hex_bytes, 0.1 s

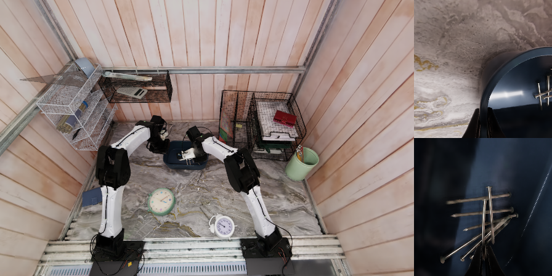R -63 851 560, -20 94 28, -22 -32 92, 2. L -235 827 576, 18 98 12, 98 -18 -5, 5. Camera 882, 0 77 63, 100 1 0

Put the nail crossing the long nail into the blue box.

801803807800800800FFF800800800800800800FFF
